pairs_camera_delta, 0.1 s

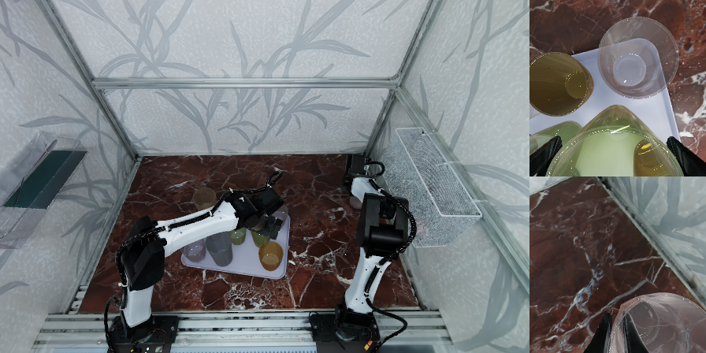R 375 41 1009, 39 9 92, 82 41 -39, 13. L -9 167 851, 16 30 94, 92 30 -25, 95. Camera 883, 0 -64 -77

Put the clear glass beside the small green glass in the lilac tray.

R: position x=-4 y=-2 z=-16 rotation rx=-2.3 ry=-0.7 rz=-0.1 grip=-5 | L: position x=-7 y=-2 z=-10 rotation rx=-1.1 ry=-1.2 rz=+1.0 grip=+1
